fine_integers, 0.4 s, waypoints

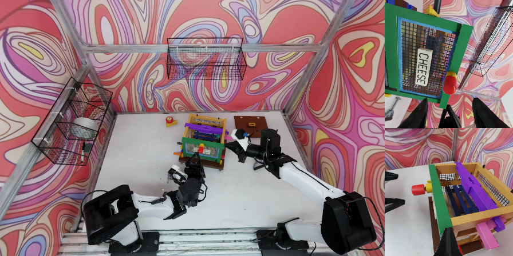R 335 -95 222, 47 82 -32, 88 -47 7, 0. L 280 36 204, 98 -20 -6, 11 23 97, 54. Camera -119 63 905, 63 -1 -77, -2 -100 -1
33492,-9486,22185,-18443,-11701,-13844,0,28022,3565,20360,11745,12329,8480,5377

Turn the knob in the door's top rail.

32849,-9086,21114,-18541,-11715,-13304,0,30304,2669,20705,10555,12446,7464,5450
